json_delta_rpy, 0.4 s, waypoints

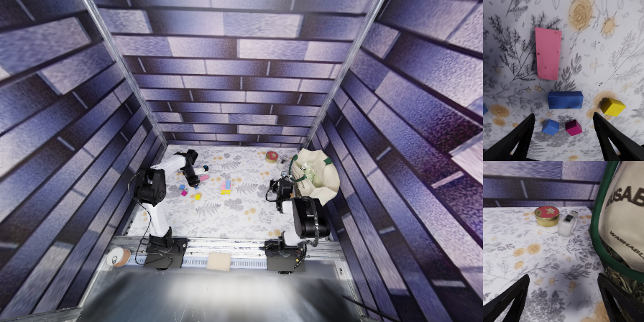R 369 -327 79, 89 -17 -43, -16 -98 7, 94. L 364 244 52, 0 0 -100, -84 -55 0, 84. Camera -126 -69 894, 63 0 -78, 2 -100 2

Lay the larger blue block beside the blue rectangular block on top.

{"right": {"position": {"x": 0.1, "y": -0.1, "z": 0.1}, "rotation": {"roll": 0.0, "pitch": 0.0, "yaw": -0.1}}, "left": {"position": {"x": -2.1, "y": -0.1, "z": -36.4}, "rotation": {"roll": 0.5, "pitch": 0.8, "yaw": 0.1}}}
